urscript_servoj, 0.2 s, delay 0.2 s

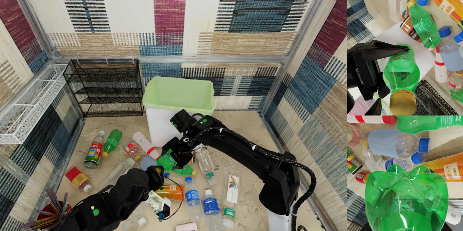R joints 42 114 108 -62 -25 86, 301 54 180, -4 54 -84, -66 -65 -38, 61. L joints -53 50 44 -25 -21 112, 228 101 231, 75 -42 -51, -9 70 -71, 54. Camera -64 62 804, 70 -5 -71, -5 -100 1
servoj([0.7334, 1.9892, 1.8855, -1.0790, -0.4326, 1.5058]) # right
rq_move(88) # right
servoj([-0.9301, 0.8788, 0.7634, -0.4391, -0.3625, 1.9548]) # left
rq_move(107) # left

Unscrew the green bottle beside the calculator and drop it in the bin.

rq_move(200) # right
servoj([-0.9242, 0.8772, 0.7563, -0.4181, -0.3484, 1.9615]) # left
rq_move(118) # left
